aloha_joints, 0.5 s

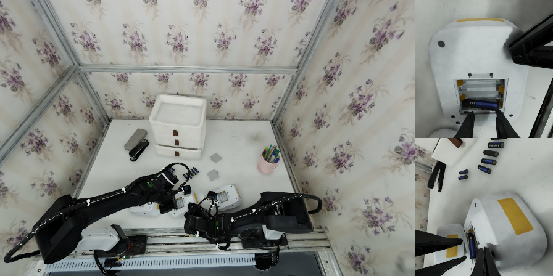R joints 84 92 31 10 43 100, 140 14 64, 74 42 -53, -15 -66 -74, 0. L joints -48 76 39 -36 10 25, 153 90 55, 8 -32 -94, -97 -26 1, 21. Camera -145 -16 882, 64 -7 -77, -6 -100 3
[-0.844, 1.325, 0.687, -0.620, 0.173, 0.445, 0.22, 1.466, 1.604, 0.542, 0.181, 0.750, 1.740, 0.00]

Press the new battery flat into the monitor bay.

[-0.847, 1.339, 0.682, -0.597, 0.162, 0.438, 0.21, 1.465, 1.605, 0.548, 0.159, 0.745, 1.740, 0.00]
